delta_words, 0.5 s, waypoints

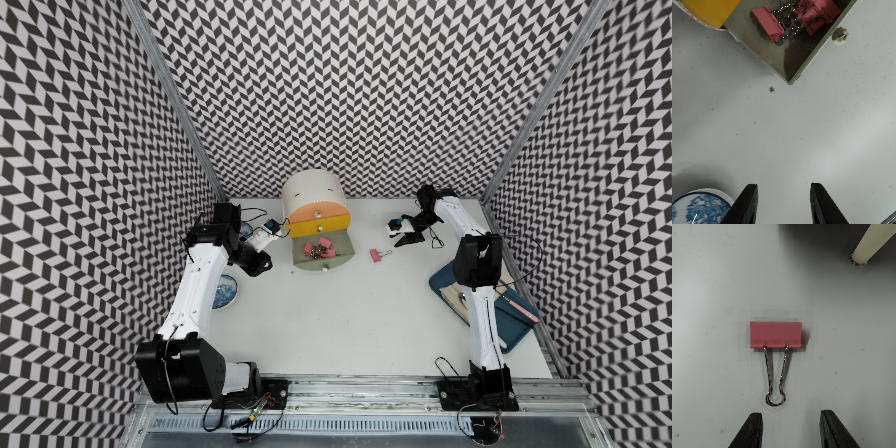R 207 808 572, -63 77 -8, -28 -13 95, 37. L -211 674 401, 28 91 31, 76 -1 -65, 31. Camera 880, -1 78 63, 100 1 0

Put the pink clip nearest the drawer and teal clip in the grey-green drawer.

R left 7 down 21 near 10 tipnear 3 tipleft 1 open 1 L tipaway 0 open 1
